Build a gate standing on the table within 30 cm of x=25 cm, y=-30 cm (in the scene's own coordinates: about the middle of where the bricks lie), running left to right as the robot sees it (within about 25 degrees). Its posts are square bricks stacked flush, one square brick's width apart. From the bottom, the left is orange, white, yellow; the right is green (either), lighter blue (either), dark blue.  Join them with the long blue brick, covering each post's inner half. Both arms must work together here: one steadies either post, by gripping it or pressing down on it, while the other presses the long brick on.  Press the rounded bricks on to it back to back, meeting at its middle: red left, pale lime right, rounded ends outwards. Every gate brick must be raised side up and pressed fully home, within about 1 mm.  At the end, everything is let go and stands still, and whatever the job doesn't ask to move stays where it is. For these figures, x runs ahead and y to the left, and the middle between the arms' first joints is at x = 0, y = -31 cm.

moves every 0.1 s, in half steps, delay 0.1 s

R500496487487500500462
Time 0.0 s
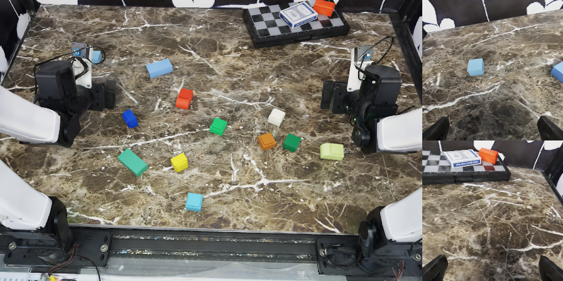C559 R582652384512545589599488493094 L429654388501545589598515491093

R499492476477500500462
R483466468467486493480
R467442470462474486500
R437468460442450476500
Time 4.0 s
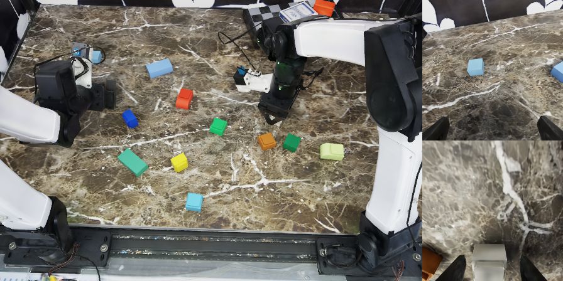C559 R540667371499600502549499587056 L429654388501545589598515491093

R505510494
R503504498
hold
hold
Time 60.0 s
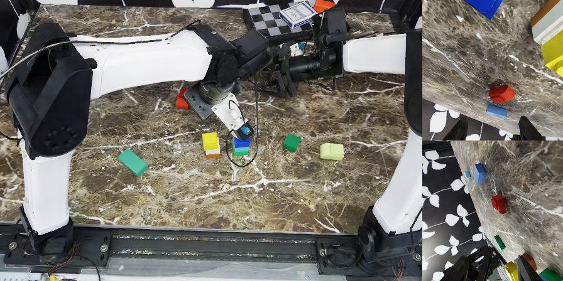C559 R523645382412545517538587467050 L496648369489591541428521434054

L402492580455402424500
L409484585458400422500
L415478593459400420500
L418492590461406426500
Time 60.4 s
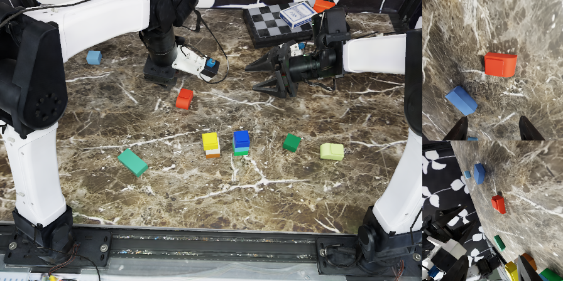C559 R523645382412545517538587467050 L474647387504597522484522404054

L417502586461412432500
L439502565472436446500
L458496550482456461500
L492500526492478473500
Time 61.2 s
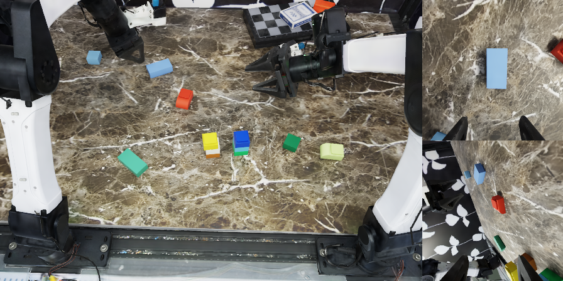C559 R523645382412545517538587467050 L455649406526595515541503409054

L522542499497502490500
L520528500498502491500
L517514499500502490500
L516508501502502489500
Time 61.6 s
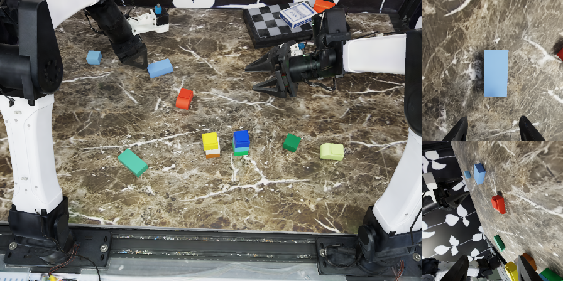C559 R523645382412545517538587467050 L456654406526596514541502409054

L514506499500502490500
L513506497500502490500
L513504497500502490500
L512504499501502492500
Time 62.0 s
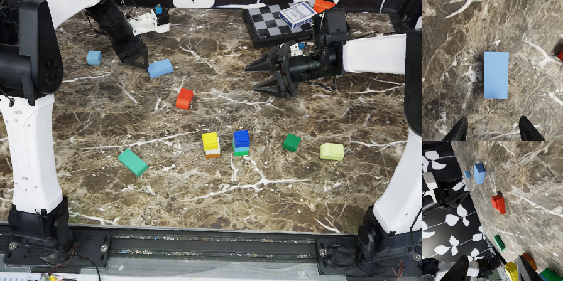C559 R523645382412545517538587467050 L457655406527595514541501409054

L507500500501502494500
L504498502
L501496502
hold
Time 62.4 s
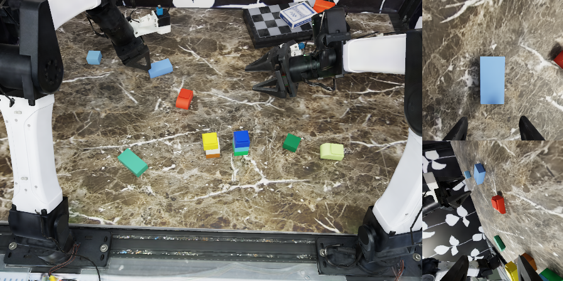C559 R523645382412545517538587467050 L458655406531594513540500409054

hold
hold
L504514509503500500500
L511532517506500501500
L512550516
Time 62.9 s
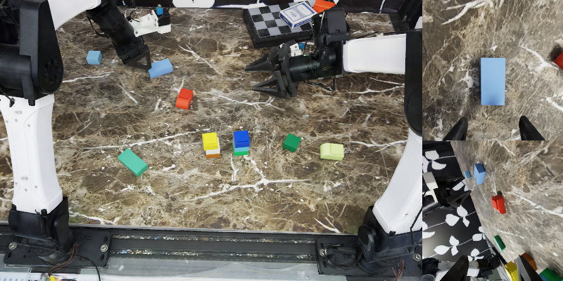C559 R523645382412545517538587467050 L458655406531594515540501409054

L516566511
L512564503498500501500
L508552501496500501500
L502530503
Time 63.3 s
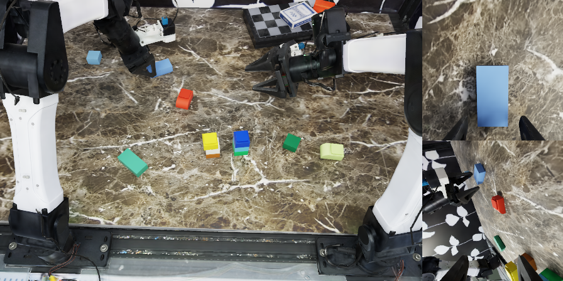C559 R523645382412545517538587467050 L460664407531594514539501408054

L501516504
L501510502
L501508502
L501508502
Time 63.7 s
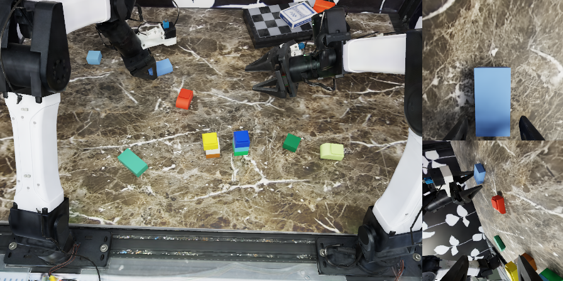C559 R523645382412545517538587467050 L461666407531594514539501408054

L500508500
L500508500
L500506500
hold
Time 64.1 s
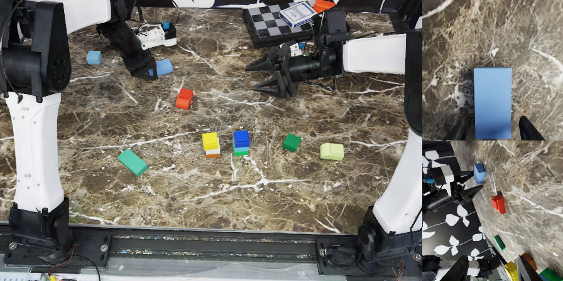C559 R523645382412545517538587467050 L461666407531594513539500408054

hold
hold
hold
L501498502501500502460
L500498503501500502460
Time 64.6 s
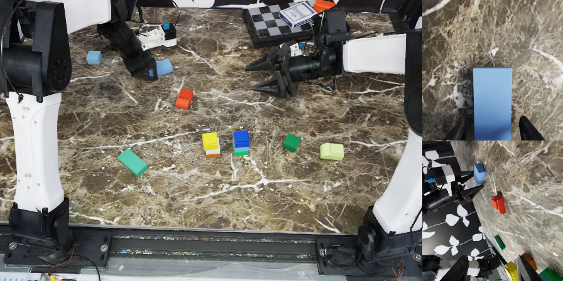C559 R523645382412545517538587467050 L461667407531594513540500408045

L500498503501500502464
L500498503501500502469
L497498502501500502469
L497498502501500502469
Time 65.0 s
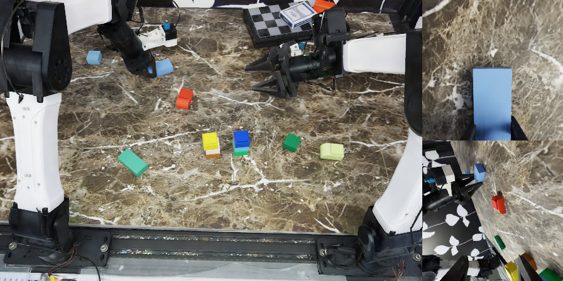C559 R523645382412545517538587467050 L461667407531594513540500408031

R500478493494500499513 L497488502
R502456486489500498513 L497478502
R501418494496500498507 L511456512515506496490
R499388506506500501500 L526438518528514491490
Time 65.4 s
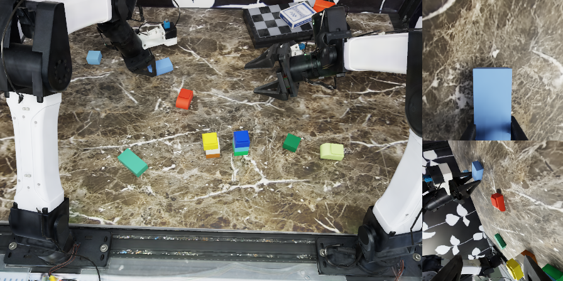C559 R524643381412545516538586465063 L461666408531594514540501408031

R497398512507498510500 L560414529560530479490
R497424512502494516500 L590388539590544469490
R498442544506490531500 L609372535608554463490
R501442580512488546500 L621364536617558459490
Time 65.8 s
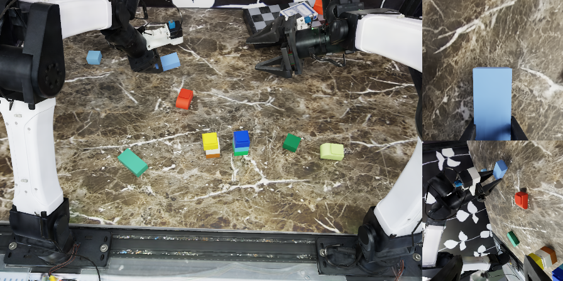C559 R523626384410540518534590472063 L468661408540587529529518406031

R505488602515490549500 L619364527620560459490
R508530602515490546500 L617366519620560459490
R504550568505492534500 L614364508620560459490
R503546540501494522500 L613358499620560459490
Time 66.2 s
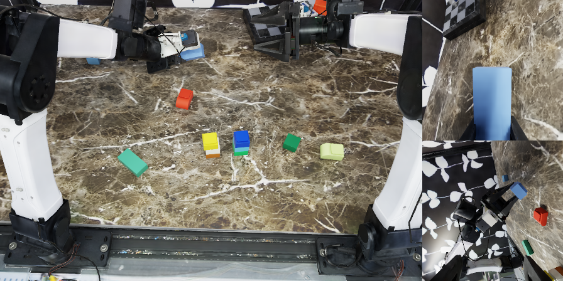C559 R525628399404520518516596476063 L484652408564560549510556418031

R499514516503494513500 L608364493617560459490
R498500504504494509500 L603386484612560462490
R500504500501496504500 L588428480593552470490
R501512502 L577450482576544475490
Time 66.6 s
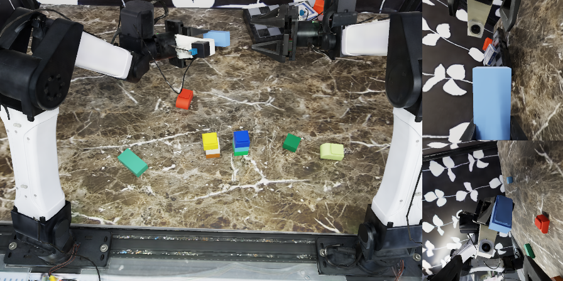C559 R525630402402513516510597478063 L501641408585521548505587452031

R503516500 L553448490557530479490
R503516500 L532444496543518484490
R501514502 L512450496530510490490
R501512502 L506460498521506494490
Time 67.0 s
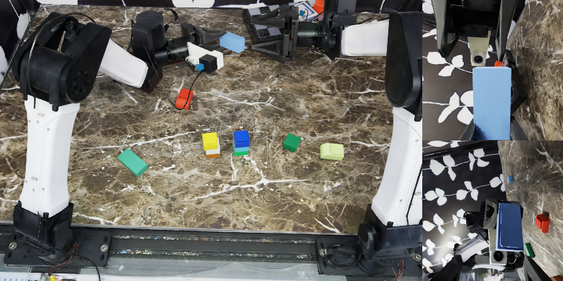C559 R525631402402513515509597477063 L509639407592505538507595470031

R500504500 L503474498515504496490
L500482497510502497490
L500484497510502497490
L500484497509502498490
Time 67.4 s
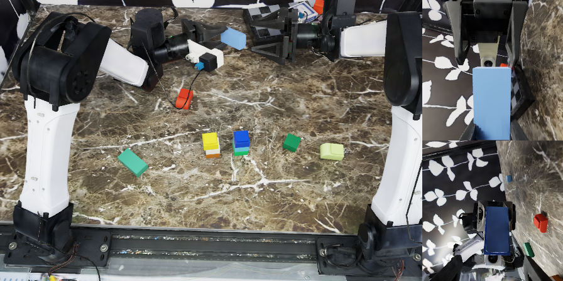C559 R525632402402513515509597476063 L510637407593502537508596474031

L499488498508502497490
L500492500
L500492500
hold
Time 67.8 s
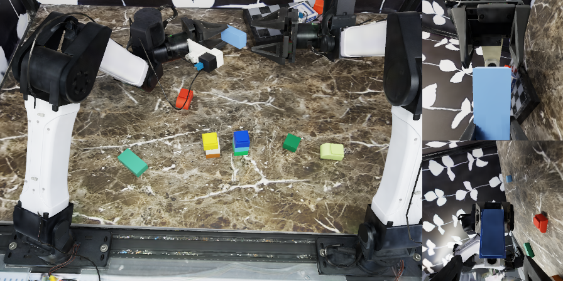C559 R525632402402513515509597477063 L510635407593500536509597478031

hold
hold
hold
R482498509503502500493
R464498515504504502493
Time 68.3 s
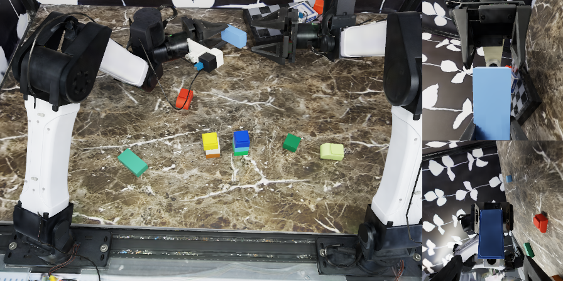C559 R525632402402513515509597477061 L510635407593499536509597479031

R448502517506504501495
R438510517
R443516511
R456514511499502498500
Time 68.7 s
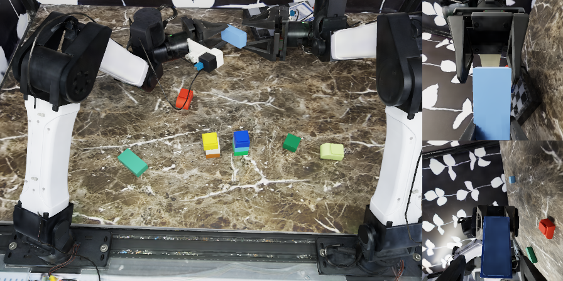C559 R519632403402511515508597478056 L510635407593499536509597478031

R475506514
R487504515
R493502513
R491502512
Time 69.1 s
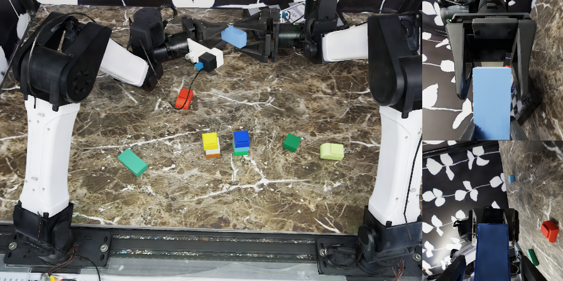C559 R515633403402512514508597477056 L510635407593499536509597478031

R493504510
R493504510
R493504508
R494502505
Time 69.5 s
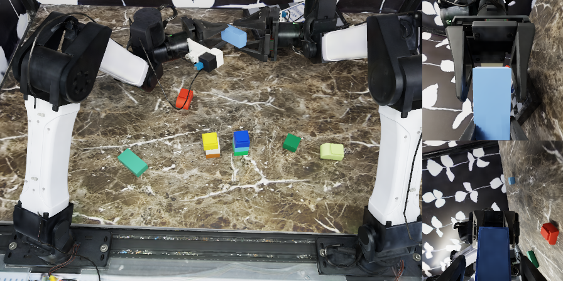C559 R515633404402512516508597478056 L510635407593499536509597478031

R497500502
hold
hold
hold
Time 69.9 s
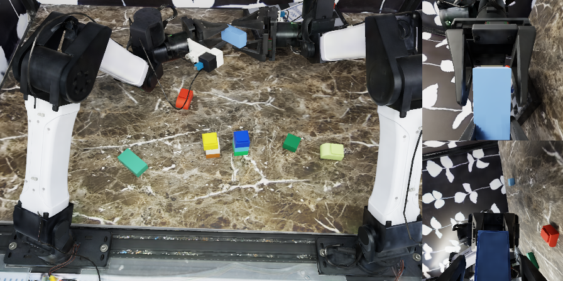C559 R514633405402512516509597478056 L510635407593499536509597478031

hold
R500500500500500500460
R500500500500500500460
R500500500502500499464
R500500500503500500471
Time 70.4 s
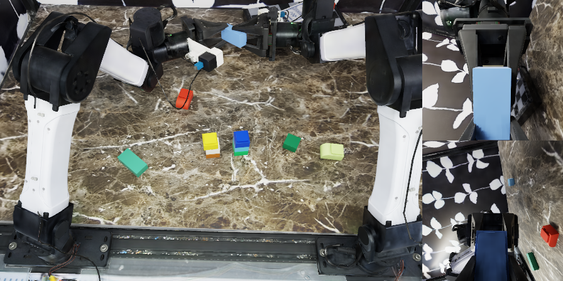C559 R514633405402512516509597478031 L510635407593499536509597478031

R499500498503500500471
R499500498503500500471
L500504500498500501522
R499500498 L500504500498500501522
R500500497 L500504500498500501520
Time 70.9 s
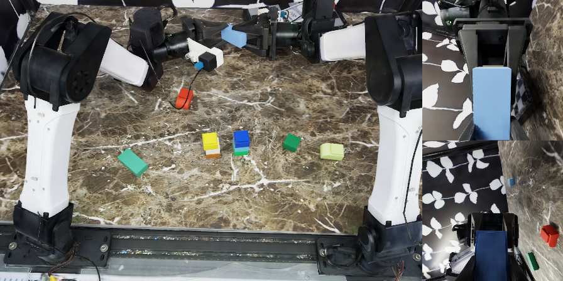C559 R514633405402512516508597478031 L510635407593499536509597478042

R500502497
R500504497
R500506497
R500506497
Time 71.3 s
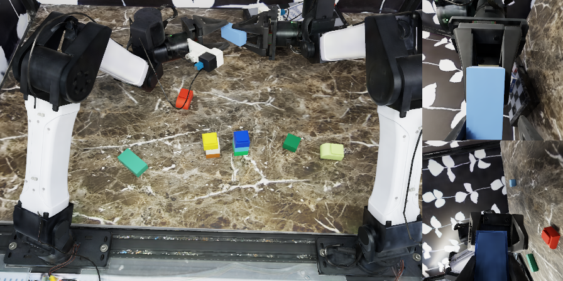C559 R514633405402512517508598480031 L510635407593500536509597477052

R500506497
R506508498 L491496492
R510510500494498499490 L482496483
R516518488511490494490 L466496455486502498500
R520526477527482489490 L454488430471504495500
R518526441557468482490 L443488390434504493507
R519524410580458477490 L442488365406504492507
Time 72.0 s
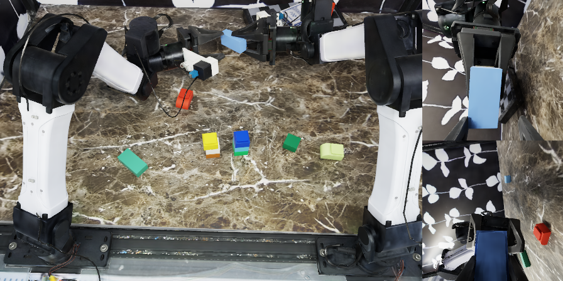C559 R514637402402515512513598486031 L506639400593505535508594466054

R516510382599446475490 L445496338386506489500
R512488365613436474490 L446510327375506487500
R510472364631428473490 L446540320372506487500
R508470366645422470490 L446560317370506488500
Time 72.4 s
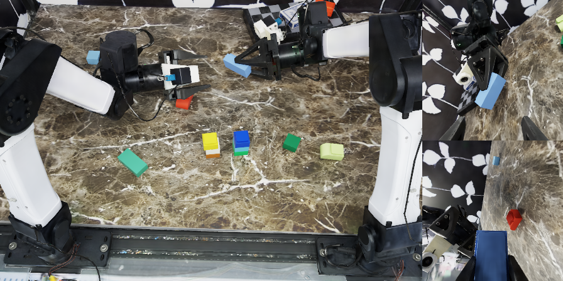C559 R516644391403525501525595521031 L497638376594517528511565424059

R507480354649418464490 L456572340387504488500
R504490344648416460490 L467572361403504488500
R506498337644416458490 L488556406434502490500
R508506343636420457490 L505538438463504491500
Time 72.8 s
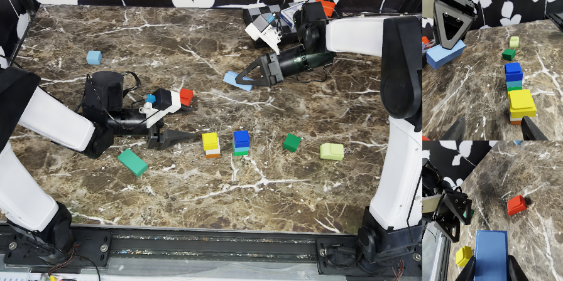C559 R516642374410542492522561576031 L490651351595528516513513402059

R509504370610434466490 L515520466484504492500
R509502400586450474490 L516510478494506495500
R509500436553468484490 L509496488501504494500
R507498460531482491490 L504492492
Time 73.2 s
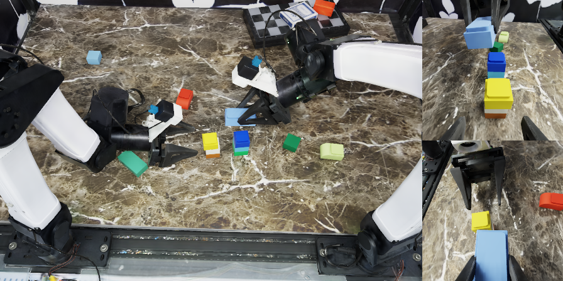C559 R515644351421561491497511599031 L491657346595529511512499401059

R503494485515492496490 L502490496
R506494491507496500490 L501492494
R503490490 L501492492
R503488490 L501494492
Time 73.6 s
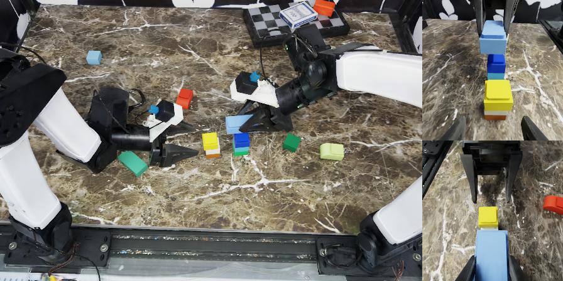C559 R516645349424565493491500600031 L491657346595528511512499401059

R502486489 L501494492
R502486489 L500496493
R502488489 L499498496
R502492489 L499498496
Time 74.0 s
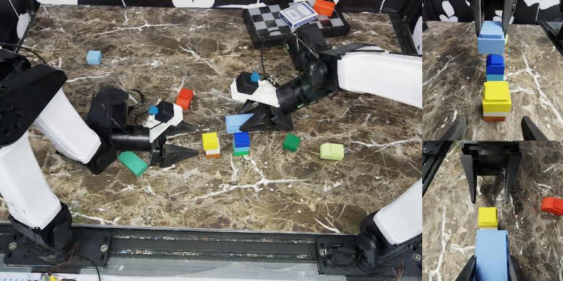C559 R516644349424564494491498600031 L491656346596527511512500401059

R501498492
R501500494
hold
hold
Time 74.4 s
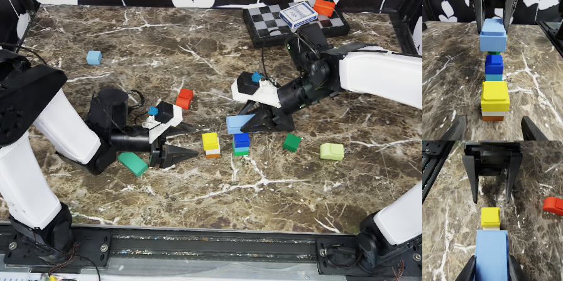C559 R516643348424565493491499600031 L491656345596527511511500401059

hold
hold
hold
hold
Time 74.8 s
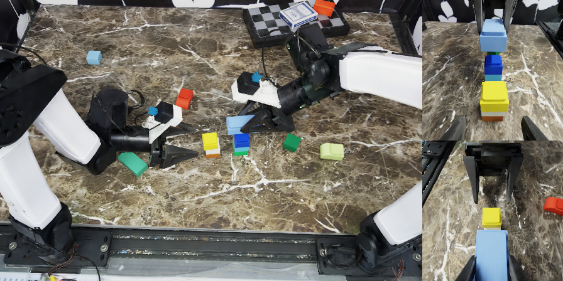C559 R516643347424564493491500600031 L491656345596527510511500401059

hold
R485508507 L513502507502498499500
R471516512502502503490 L527506512505496496500
R460526510 L537518512
